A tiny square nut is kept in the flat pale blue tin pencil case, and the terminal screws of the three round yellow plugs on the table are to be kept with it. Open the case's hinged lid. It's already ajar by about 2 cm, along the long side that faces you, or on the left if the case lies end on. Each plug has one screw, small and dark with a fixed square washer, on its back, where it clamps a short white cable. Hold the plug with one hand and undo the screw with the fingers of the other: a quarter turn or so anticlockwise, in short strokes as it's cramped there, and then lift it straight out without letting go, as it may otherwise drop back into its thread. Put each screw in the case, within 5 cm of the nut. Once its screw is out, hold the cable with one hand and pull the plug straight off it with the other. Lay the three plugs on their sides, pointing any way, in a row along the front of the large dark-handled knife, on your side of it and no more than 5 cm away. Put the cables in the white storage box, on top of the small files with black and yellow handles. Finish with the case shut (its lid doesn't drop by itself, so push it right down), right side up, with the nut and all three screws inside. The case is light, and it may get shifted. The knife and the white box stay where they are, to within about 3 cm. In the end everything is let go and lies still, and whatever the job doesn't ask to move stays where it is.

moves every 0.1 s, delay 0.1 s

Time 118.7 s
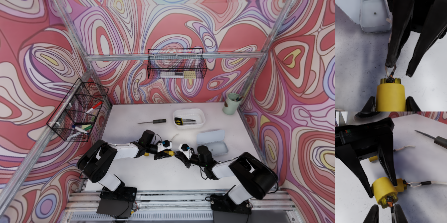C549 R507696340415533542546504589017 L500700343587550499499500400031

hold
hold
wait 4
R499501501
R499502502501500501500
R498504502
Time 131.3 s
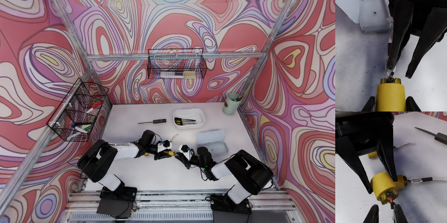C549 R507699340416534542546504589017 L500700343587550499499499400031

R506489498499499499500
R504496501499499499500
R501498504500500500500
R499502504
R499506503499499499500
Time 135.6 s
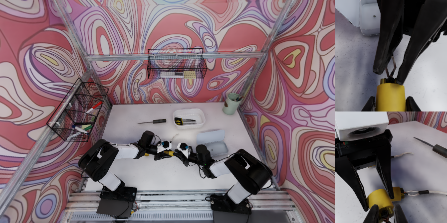C549 R504695342414529543545499590017 L500700342588547499498502400031

R498502500
R498503500
R498502499
R498502499 L501499499
R499501498
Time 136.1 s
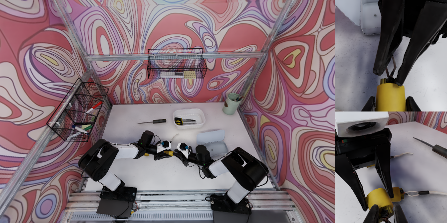C549 R504696343414528543545499589017 L500700343588547500499501400031

R499501498
R499501498
R499501498
R499501498
R499501498
R499501498
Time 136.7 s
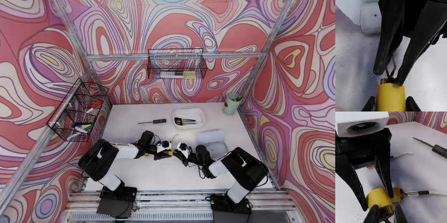C549 R504696343415528544545499589017 L500700343588547500499501400031

R499501498
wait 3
R500501499499499499490
R500500499499499500490
R500500499499499500495 L501499500
R500500500 L501499499500501500490
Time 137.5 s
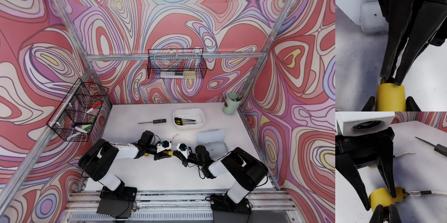C549 R503696342414529542544499590007 L500701343588547500499501400031

R500501497499496500500 L500499497500503500490
R499501495499493500500 L500500494499506500490
R498502493499489500500 L500500493498510499490
R498501491499485500500 L500498494498513499490
R498500492500482500500 L501498494498516498490
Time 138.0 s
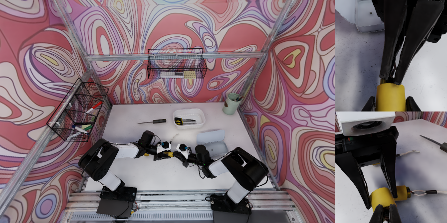C549 R503697341413530538540501591007 L499701342587548496496501400031

R498501491500480500500 L500498494497517498490
R499502491500480500500 L500499494497518498490
R500503491500480500500 L499500493497518499490
R501502491499481500500 L499500492497517499490
R501501490499481501500 L498499492497517499490
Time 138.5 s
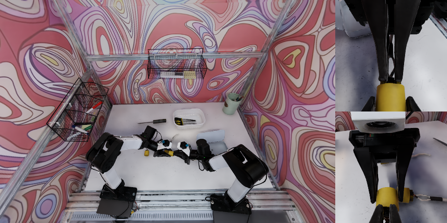C549 R504696341407530523525502597007 L500701343586548481478501402031

R501500491499482501500 L498499492496516499490
R501499491499483501500 L498499493496516499490
R501498492499484501500 L498499494496514499490
R502497494500486501500 L498499495496512499490
R501494495500489501500 L499500496497509499490
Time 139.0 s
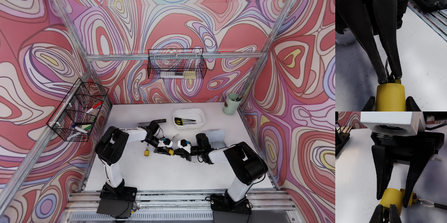C549 R504695342405530507508503600007 L501700345580549466459503409031

R501492495501491501500 L500501498497506499490
R501490495501494501500 L499501496496504499490
R502487496502495502500 L499501496495502499490
R502484497503496503500 L499501496495501499490
R502483498503496504500 L499501496495500500490
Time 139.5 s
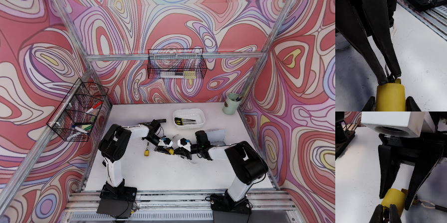C549 R505695342405532502503503600007 L501700345579548461453506412031

R502484498503497504500 L498503497495500501490
R501486498503497504500 L498503497495500502490
R501487498503497504500 L498503497495500501490
R501490499503498503500 L497502496496500501490
R502492501503499502500 L497501495496500501490
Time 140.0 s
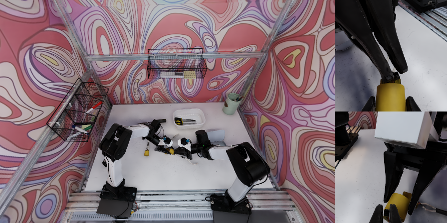C549 R504692341405530500500503600007 L502700345579547461453505412031

R501493501503499501500 L498501496497500501490
R501495502 L498501498
R502498502 L499501499
R502501501
R502502500
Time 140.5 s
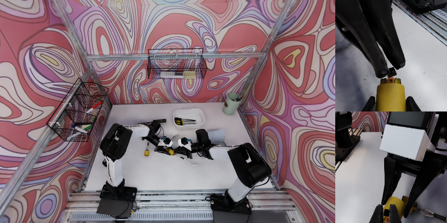C549 R504690341404529499499500600007 L501700344578547459453502412031

hold
hold
hold
R506504498498501498500
R512506496497501497500
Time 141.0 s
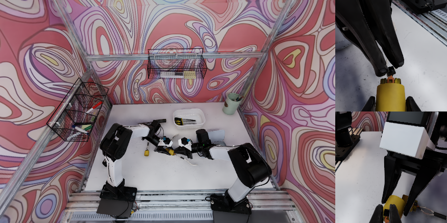C549 R505690341404529499499501600007 L501700344578547459453502412031

R530511498496506491500
R546517500495510485500
R566524502495516476500
R578532503494520469500
R585535503492520465500
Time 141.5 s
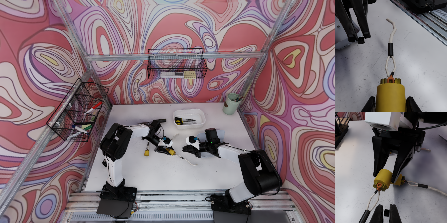C549 R517691344408538509510501599006 L501700344578547459453502412031

R587534503491518463500
R587531504488514463500
R586529503485511464500
R580526504483507468500
R573527503481505473500
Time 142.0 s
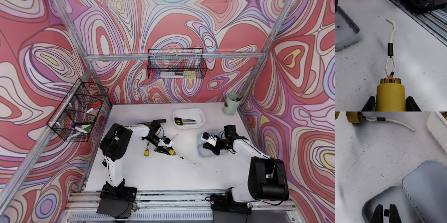C549 R555697353439573530539495592006 L501700344578547459453502412031

R552523501484503482500
R534517501488501489500
R515512496491499495500
R507511494493499497500
R503511492493499498500
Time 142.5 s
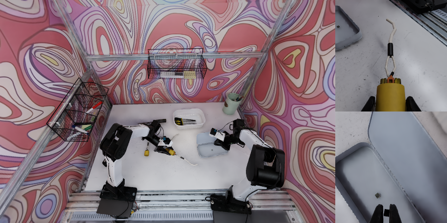C549 R572700358454585526543495590006 L501700344578547459453502412031

R502510492493500499500
R501510493494500499500
R501510494494500499500
R501509495495500499500
R501505497497500499500
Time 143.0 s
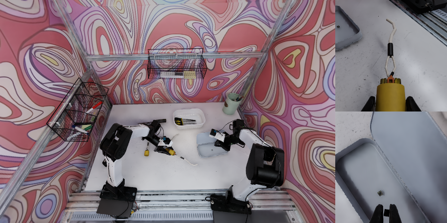C549 R572702357455586523542498591006 L501700344578547459453502412031

hold
hold
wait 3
R495502502501501500500
R490505504503501500500
R485511503503501500500
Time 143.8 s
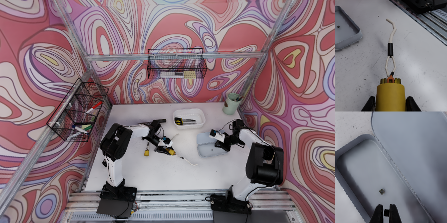C549 R573703357456587521543500590006 L501700344578547459453502412031

R480518499
R483522497
R489523497
R495520499501502500500
R497519499
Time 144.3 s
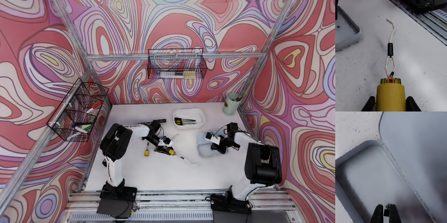C549 R567708355455587521542499591006 L501700344578547459453502412031

R497515498499501500500
R497513496
R497510496
R496508495
R496508495
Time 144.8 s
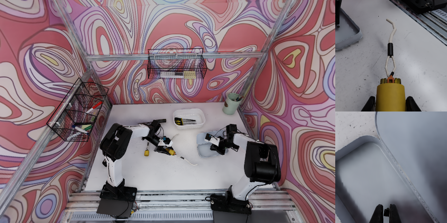C549 R567712356456587522542498591006 L501700344578547459453502412031

R496507495
R497506495
R497506495
R497505496
R498503498
